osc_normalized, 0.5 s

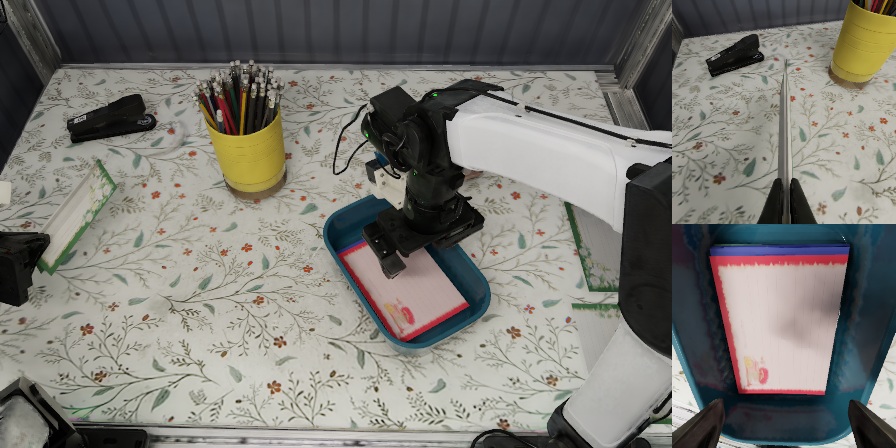R 244 -132 104, -1 1 -100, 51 -86 -1, 88. L 234 359 143, 83 -23 -50, -26 -97 1, 4. Camera -129 -41 704, 57 3 -82, 2 -100 -2

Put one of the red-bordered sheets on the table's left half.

[-0.003, 0.021, -0.004, 0.000, 0.000, 0.000, -1.00, 0.000, 0.000, 0.000, 0.000, 0.000, 0.000, 1.00]
